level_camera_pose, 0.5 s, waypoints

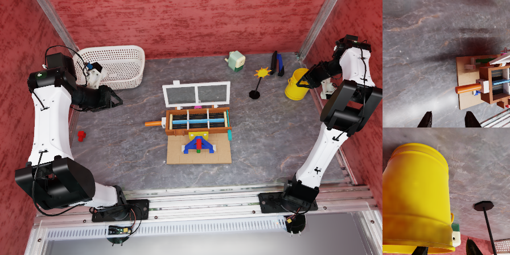R 451 708 615, -34 88 33, -71 -1 -71, 35. L -271 589 428, 42 82 39, 90 -42 -8, 33. Camera 831, -2 87 49, 100 2 0
R613677404466588533429499429035 L432647357542582539590458492033

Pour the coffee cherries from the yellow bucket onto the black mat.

R612679404467588533430501428035
